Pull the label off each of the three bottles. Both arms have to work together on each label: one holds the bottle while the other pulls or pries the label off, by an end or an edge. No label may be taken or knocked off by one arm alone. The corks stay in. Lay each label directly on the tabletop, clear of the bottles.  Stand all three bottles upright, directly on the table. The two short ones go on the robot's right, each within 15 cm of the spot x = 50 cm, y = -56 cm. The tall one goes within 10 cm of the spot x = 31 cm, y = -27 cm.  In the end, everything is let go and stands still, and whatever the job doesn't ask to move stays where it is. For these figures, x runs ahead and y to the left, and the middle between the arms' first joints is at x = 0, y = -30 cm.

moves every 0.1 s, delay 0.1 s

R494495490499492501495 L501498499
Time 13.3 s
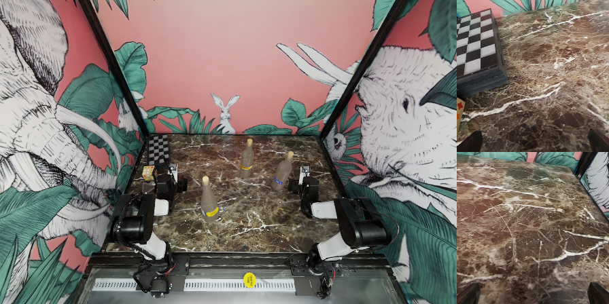C551 R601710379521546586597484484094 L437710381493546588599514500094

R488490480498483503495 L503497499501501499500
R473479467497476504500 L504494498502501498500
R461471460497473504500 L505492497502501497500
R447471458495471503500 L507488496503501497500
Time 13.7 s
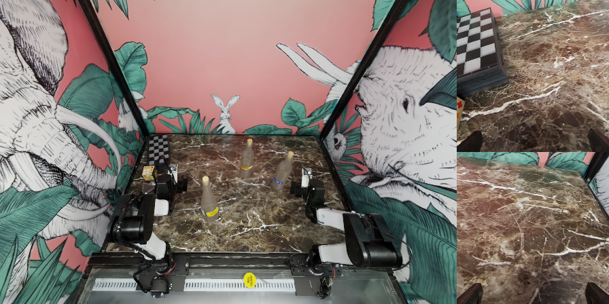C551 R598703373509545589599487496089 L437710381493547588599514500094

R441479455491471502500 L509486496503502497500
R439488455488472502500 L512486495503502497500
R440486459488474501500 L512488494502502496500
R441478464491475501500 L512488493501502496500
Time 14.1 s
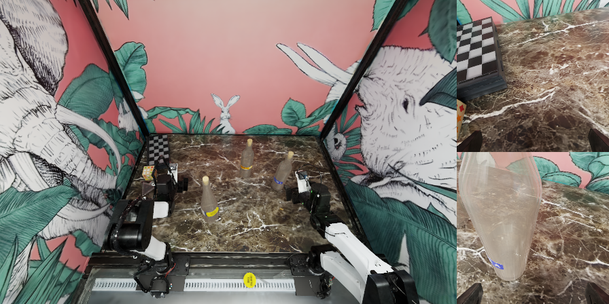C551 R578691359479546586595490529089 L440705380496543590599512499094

R442472467494477501500 L511488493501502496500
R444470469496478502500 L513487493501502496500
R444468471497479502500 L513488492501502496500
R445465475498480503500 L513489492501502496500
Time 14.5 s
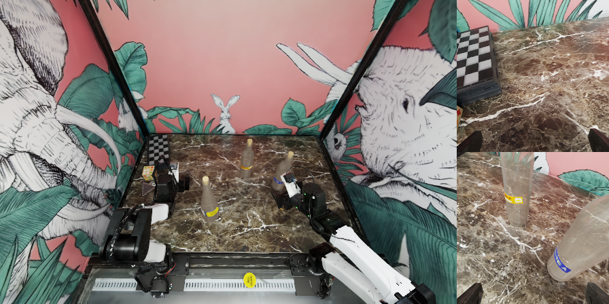C551 R560682350457548577585492552089 L443701379499541591600509497094

R445462479499481504500 L511489492501501496500
R444461482500481504500 L510490492500501496500
R443463483500481504500 L510490492500501496500
R441461484500480505500 L509491493500500496500
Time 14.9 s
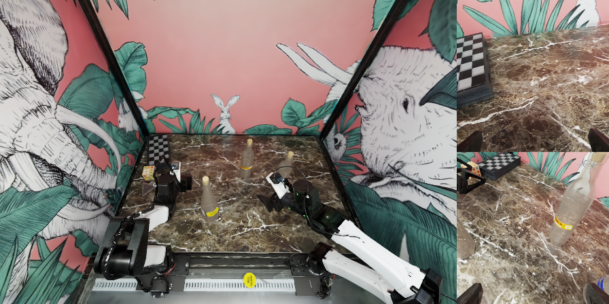C551 R541671343438546564570494571089 L447697377503539592600506495094

R439458484501479507500 L508492493500500497500
R437457485501478508500 L507493494500500497500
R436455484501476509500 L505492495501500497500
R435454485501474510500 L505492495501500497500
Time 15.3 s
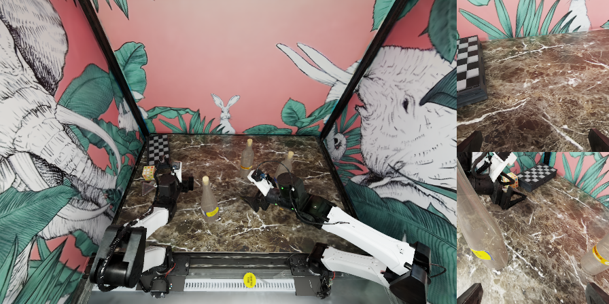C551 R519661338423545545550498587089 L450693375506538592600502493094

R435454486502473510500 L505493496501500497500
R442460487502473510500 L503495497
R450466487502474509500 L501497498
R469476489502481507500 L500499498
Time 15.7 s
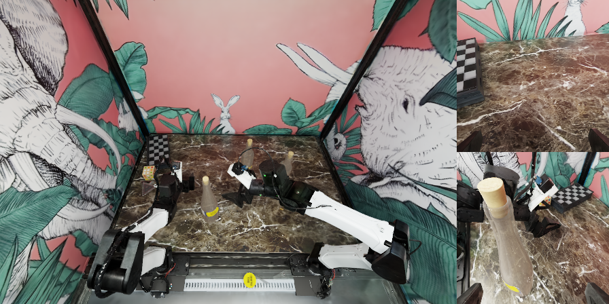C551 R501652336412541525528503596089 L451692374507537593600500493094

R482482490503487506500 L500498499
R492486492503493505500 L500497499
R494486495503495505500 L500497499
R495487497503497504500 L500497499
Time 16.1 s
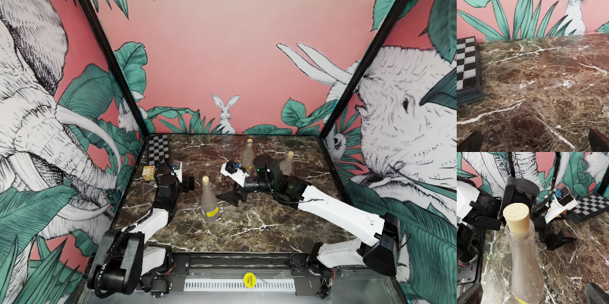C551 R498650334409539517520504598089 L451692374507537593600500493094

R496488498503497504500
R496489499503498503500
R497491499502499502500
R498494500
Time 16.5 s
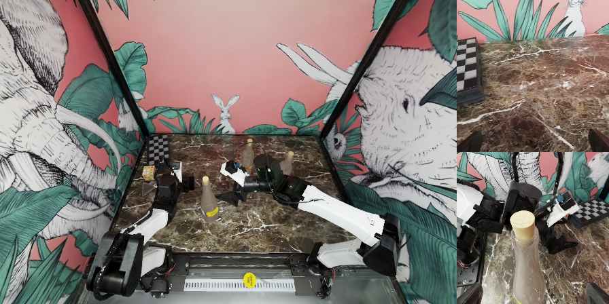C551 R497648333408536516517502598089 L451692374506537593600500493094

hold
R500502501
R500502501
R500503501
R500502501
R500502501
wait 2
R489500499
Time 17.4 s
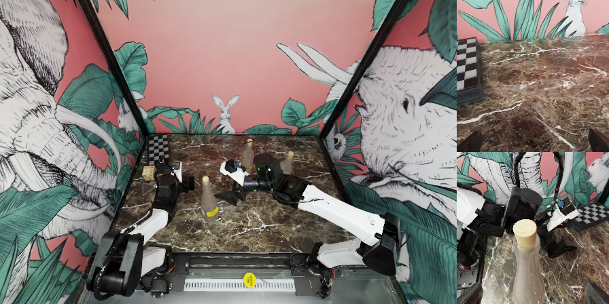C551 R497647333408535515517502599089 L451692374506537593600500493094

R477500498
R468503500
R466507504
R473507508499503501500
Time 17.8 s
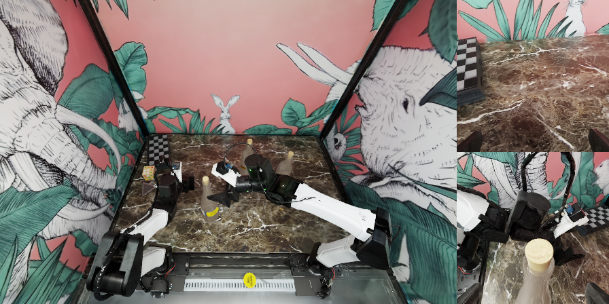C551 R489648332408536513514501599089 L451692374506537593600500493094

R480504509500503502500
R489499507500503503460
R495494505501503503460
R498493504501503503460
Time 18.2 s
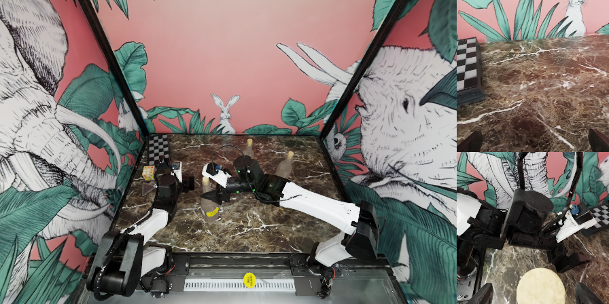C551 R483651333408537513515501599060 L451692374506537593600500493094

R499494503500502502460
R499495503500502502460
R499496502500502502473
R499496502500502502474
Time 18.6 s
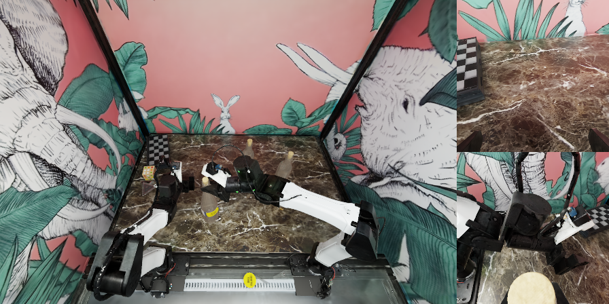C551 R483651334408537515516501599027 L451692374506537593600500493094

R499496501500501502474
R501489500 L503494493504510499500
R502482500 L505488486507519499500
R510473505501506502490 L512482478510527498500
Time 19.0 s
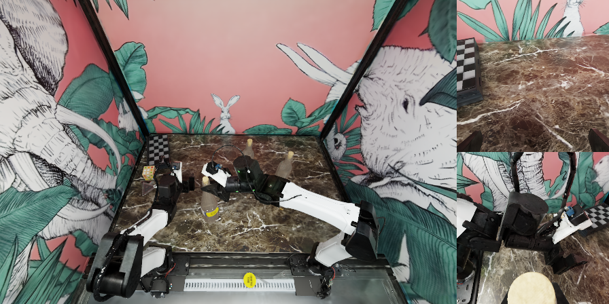C551 R483651334408537515517502598027 L451691372511535593599499489094

R518465511501510502490 L520476475511532498500
R531458522502516503490 L534476470511536497500
R544450531503520505490 L541478465510538497500
R556446538505523506490 L552483460509537496500
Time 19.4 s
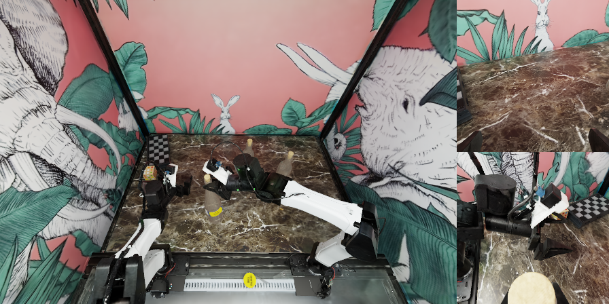C551 R487650338413544523527505596027 L456681365537521591593499463094

R562441544507524508490 L558485457509535495500
R560441544509523509490 L566488459508529494500
R556444541509521509490 L570489462508523493500
R547449533509519509490 L569491471508512492500
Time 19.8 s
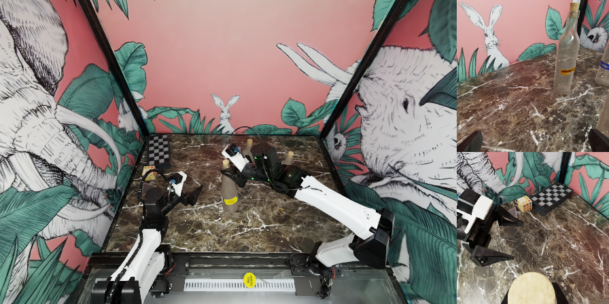C551 R505645353423545544551503586027 L476677352566511574574500433094

R539454526509518508490 L562492481507501492500
R526457514509512508490 L555493492508490491500
R516457506509507509490 L548494503508482491500
R510456500509503510490 L535494511509478490500
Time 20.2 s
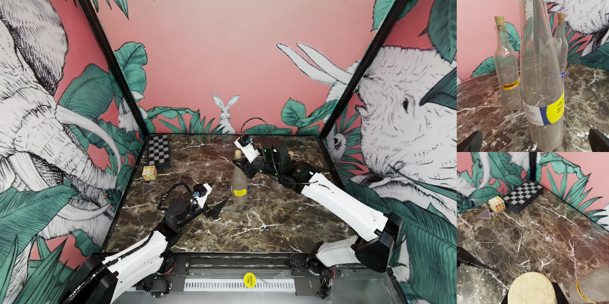C551 R513645360430547554562502578027 L503680341576506565565500424094

R508455500510502510490 L524485516512477488500
R508455499510502510490 L507470519513480486500
R508455500510501510490 L498459517513485485500
R507457500510501509490 L493463513510490488500
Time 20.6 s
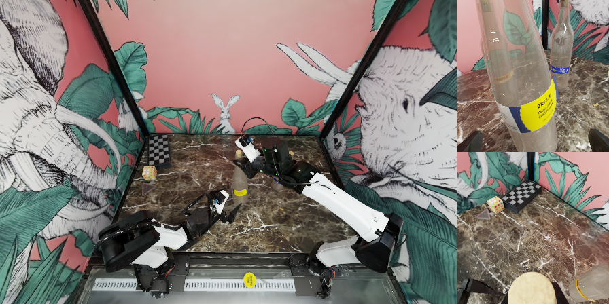C551 R514643359430546555563502578027 L510685342567504575575502433094

R504466501508501508490 L495476508507494493500
R499481501506500505490 L498485506505497496500
R496495502502499502490 L500488504504498497500
R496505503 L501491503503499498500
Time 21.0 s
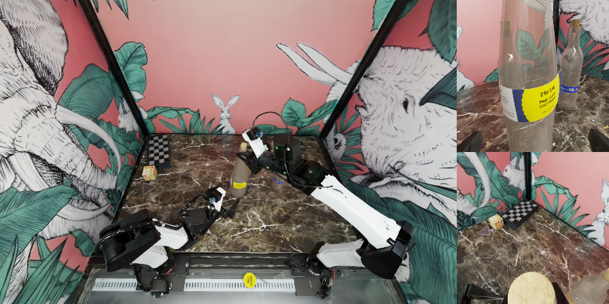C551 R516632359428535560564501577027 L509678344562494578579499438094

R496507502 L501497502
R496507502 L501502501
R496507502 L501505500
R497506502 L501504500
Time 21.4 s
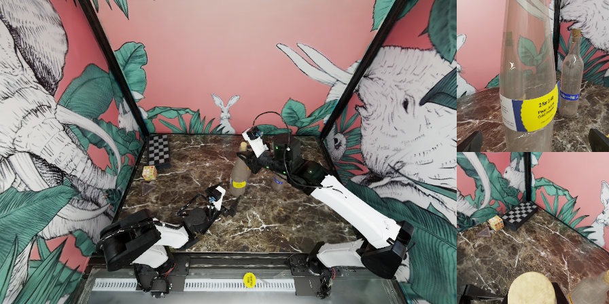C551 R516632359428535560564501577027 L509676345561492579579500439094

R498504501 L500502500
R499502500
hold
hold
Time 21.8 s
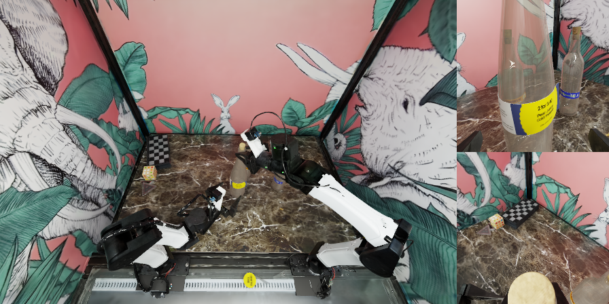C551 R515633360427536559563502577027 L509677345561492579579500439094

hold
hold
L506502511499498500500
L512504522499496500500
L518503531499496500500
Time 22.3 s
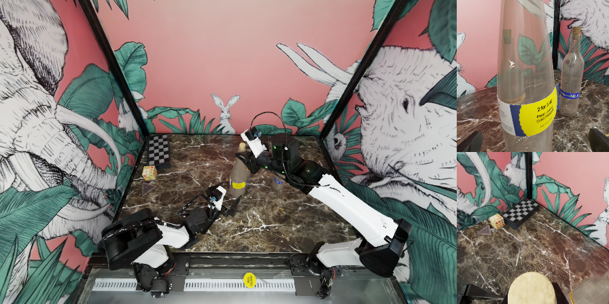C551 R515633360427536559563502577027 L511677347561493579579500439094

L518500533500497500500
L513495526
L511496519
L507501510
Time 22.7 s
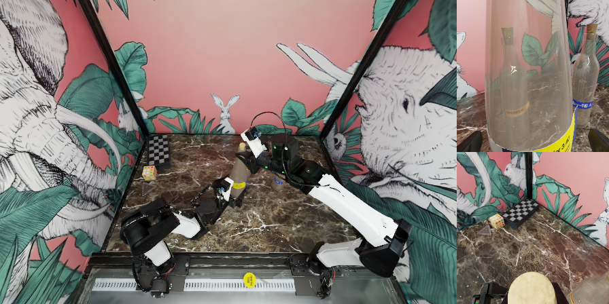C551 R515633360427536559563502577027 L516676356558492581582500442094

L504504505
L501505502
L501505502
L500505502
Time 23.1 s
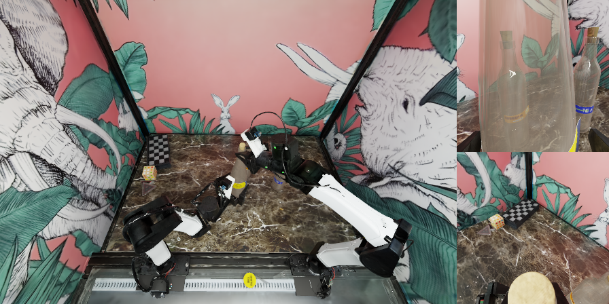C551 R515633360427536559563502577027 L517676357558492581581500442094

L500505502
L500505502
L501505501
L501503500
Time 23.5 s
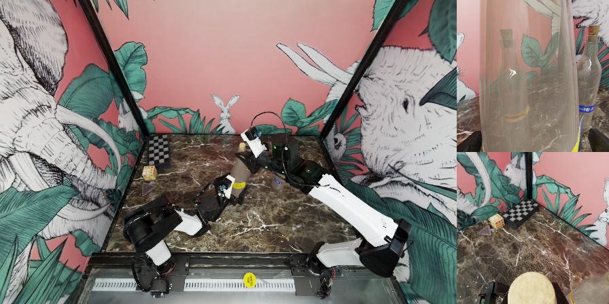C551 R515633360427536559563502577027 L517677357558493581581500442094

hold
hold
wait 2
L500498500500500499494
L500499500500500499494
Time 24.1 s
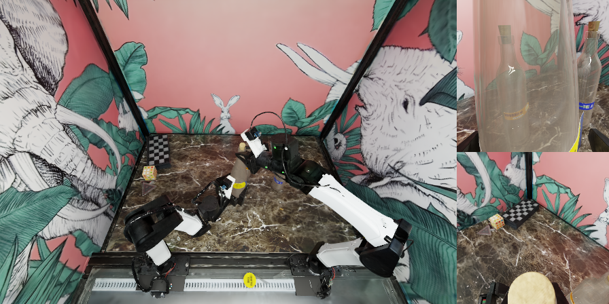C551 R515633360427536559563502577027 L517678357559494581581501441093

L500499500500500499489
L500499500500500499489
L500499500500500499489
L500499500500500499489
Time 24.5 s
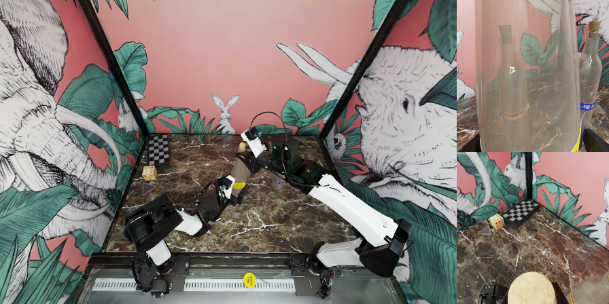C551 R515633360427536559563502577027 L517677358558494581581501441084

L500499500500500499494
L500499500500500499494
L496499494500500499494
L492499488500500499504
